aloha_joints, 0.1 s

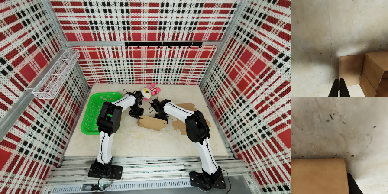R joints 39 133 106 -66 0 47, 342 -30 16, -2 -3 -100, -15 -99 3, 15. L joints -19 120 90 -58 13 -10, 372 141 37, -4 -21 -98, -16 -96 21, 1. Camera -119 70 855, 66 3 -75, 7 -100 2
[-0.329, 2.097, 1.579, -1.020, 0.219, -0.173, 0.01, 0.685, 2.313, 1.852, -1.144, 0.006, 0.818, 0.17]

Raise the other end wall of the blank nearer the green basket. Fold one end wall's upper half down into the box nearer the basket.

[-0.329, 2.110, 1.573, -1.021, 0.214, -0.175, 0.00, 0.691, 2.337, 1.862, -1.142, 0.025, 0.825, 0.00]
